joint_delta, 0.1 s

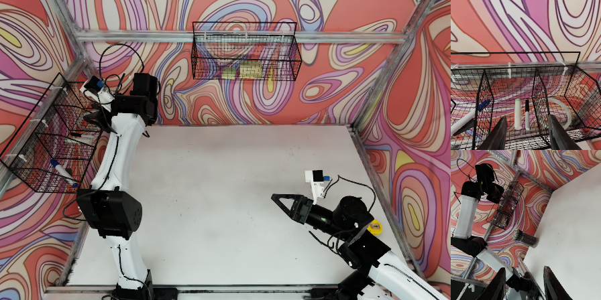R joints 31 42 24 13 -29 57, 210 -85 264, 50 86 -5, 41 -29 -86, 39. L joints -5 111 125 -68 -80 -57, 412 439 393, 17 97 -16, 99 -16 4, 45. Camera -119 56 880, 63 0 -78, 0 -100 0

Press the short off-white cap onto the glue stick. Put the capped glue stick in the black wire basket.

R500500500500500500501 L497495520481499485501
